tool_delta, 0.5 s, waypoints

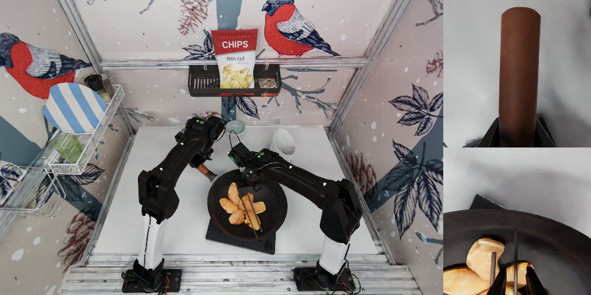R 88 750 441, -8 95 30, 96 -1 27, 19. L -115 701 510, -29 94 20, 60 2 80, 31. Camera 884, -1 77 64, 100 1 0

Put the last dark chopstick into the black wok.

R502499502500502499501 L497501499500499500517
